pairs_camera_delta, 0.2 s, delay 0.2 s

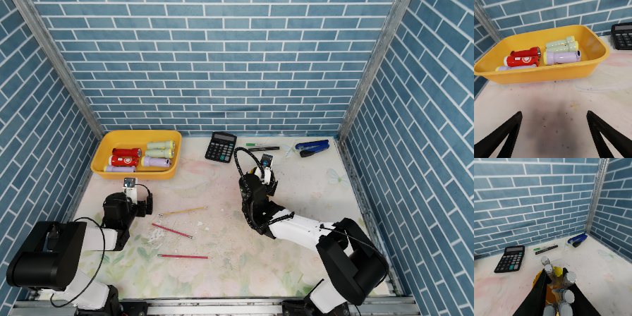R 97 31 855, 30 -63 72, 95 28 -15, 23. L -374 139 954, -5 -41 91, 99 9 10, 94. Camera 888, 0 -64 -77

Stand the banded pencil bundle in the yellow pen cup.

R: position x=-6 y=+16 z=+37 rotation rx=+1.5 ry=-1.1 rz=+0.3 grip=-5 | L: position x=+0 y=+0 z=+0
